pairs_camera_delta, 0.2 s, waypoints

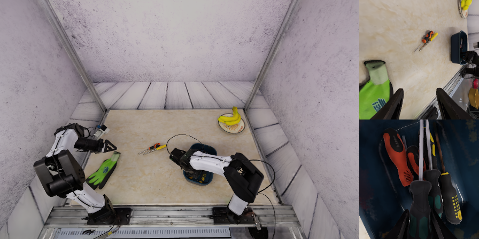R 81 287 865, 22 40 89, 78 47 -41, 32. L -376 162 834, 64 31 70, 77 -20 -61, 51. Camera 889, -1 -66 -75

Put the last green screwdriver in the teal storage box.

R: position x=+6 y=-1 z=-3 rotation rx=+0.4 ry=+0.6 rz=-0.9 grip=-32 | L: position x=+0 y=+0 z=+0 rotation rx=+0.0 ry=+0.0 rz=+0.1 grip=-1
